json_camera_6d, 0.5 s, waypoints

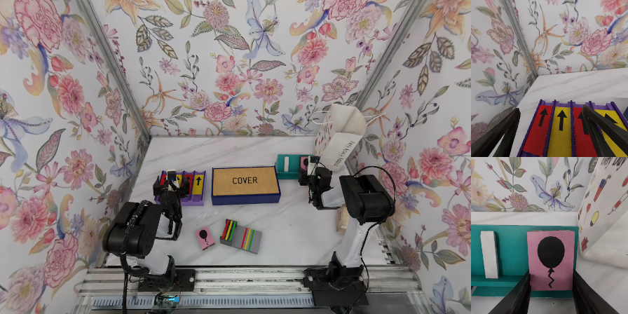R 346 62 1011, -1 -47 89, 100 -2 -1, 54. L -276 89 881, -28 -70 66, 94 -6 33, 94. Camera 881, 0 -64 -77
{"right": {"position": [0.346, 0.062, 1.011], "rotation": [-0.022, -0.885, -0.465, 1.000, -0.022, -0.006], "gripper": 0.054}, "left": {"position": [-0.276, 0.089, 0.881], "rotation": [0.186, -0.715, -0.673, 0.943, -0.062, 0.327], "gripper": 0.094}}

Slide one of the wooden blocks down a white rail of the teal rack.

{"right": {"position": [0.347, 0.064, 1.014], "rotation": [-0.022, -0.887, -0.462, 1.000, -0.023, -0.003], "gripper": 0.072}, "left": {"position": [-0.272, 0.091, 0.880], "rotation": [0.200, -0.753, -0.626, 0.948, -0.011, 0.317], "gripper": 0.094}}
